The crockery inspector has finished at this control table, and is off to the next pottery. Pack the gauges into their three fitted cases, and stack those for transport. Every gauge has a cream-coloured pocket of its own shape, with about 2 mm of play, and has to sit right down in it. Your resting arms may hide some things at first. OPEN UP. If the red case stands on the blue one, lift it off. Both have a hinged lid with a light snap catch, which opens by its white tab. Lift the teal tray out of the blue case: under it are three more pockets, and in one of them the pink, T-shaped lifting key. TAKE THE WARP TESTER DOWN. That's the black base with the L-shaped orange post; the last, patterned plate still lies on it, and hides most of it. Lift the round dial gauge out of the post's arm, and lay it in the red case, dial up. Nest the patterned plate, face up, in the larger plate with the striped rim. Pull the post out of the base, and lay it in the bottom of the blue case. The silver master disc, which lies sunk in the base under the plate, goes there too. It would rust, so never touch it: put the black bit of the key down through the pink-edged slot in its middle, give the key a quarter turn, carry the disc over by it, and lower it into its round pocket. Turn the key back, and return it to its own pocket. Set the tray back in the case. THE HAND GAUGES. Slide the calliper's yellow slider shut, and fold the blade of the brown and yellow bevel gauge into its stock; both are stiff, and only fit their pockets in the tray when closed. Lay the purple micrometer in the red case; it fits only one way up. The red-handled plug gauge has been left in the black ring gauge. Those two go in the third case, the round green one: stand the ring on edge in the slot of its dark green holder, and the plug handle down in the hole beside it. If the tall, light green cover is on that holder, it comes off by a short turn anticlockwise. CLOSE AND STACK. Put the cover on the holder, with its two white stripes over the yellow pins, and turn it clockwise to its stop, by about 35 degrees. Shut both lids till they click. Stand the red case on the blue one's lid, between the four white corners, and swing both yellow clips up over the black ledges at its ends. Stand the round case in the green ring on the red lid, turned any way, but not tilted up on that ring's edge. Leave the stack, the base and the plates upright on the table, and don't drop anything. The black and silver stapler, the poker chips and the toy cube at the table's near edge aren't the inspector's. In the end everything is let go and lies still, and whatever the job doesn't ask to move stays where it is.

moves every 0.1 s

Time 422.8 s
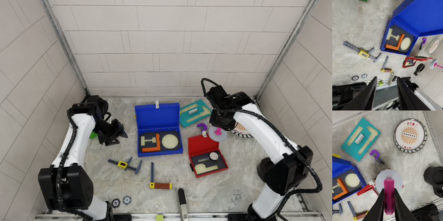C549 R564668372517592535593497463018 L455673354541590515581456540041

R471473513508503500500
R466476514508503501500
R465479512508503501500
R469480511508503501500
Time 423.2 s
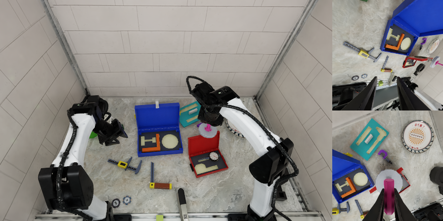C549 R551667375517592536593497464018 L455674354541590515581456540041

R471482511509502501500
R474483512509502502500
R475483511509502502500
R474484510509502502500
